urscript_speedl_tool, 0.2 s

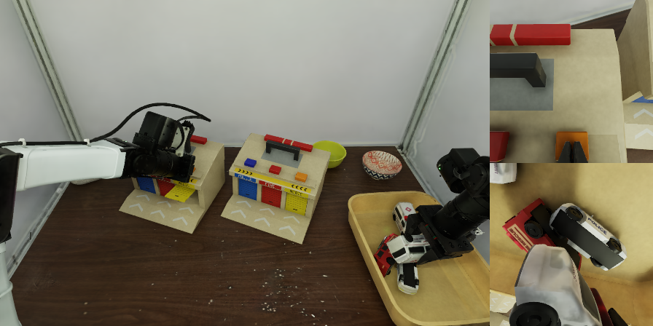R 360 554 404, -27 95 11, 22 18 -96, 48. L -148 521 632, 27 66 70, 93 0 -36, 0. Camera 669, 0 63 78, 100 0 0

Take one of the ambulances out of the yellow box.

speedl(in_tool([-0.027, -0.012, -0.039, -0.02, 0.00, 0.00]), a=5) # right
rq_move(246) # right
speedl(in_tool([0.004, -0.001, -0.005, -0.01, 0.01, -0.01]), a=5) # left
rq_move(255) # left
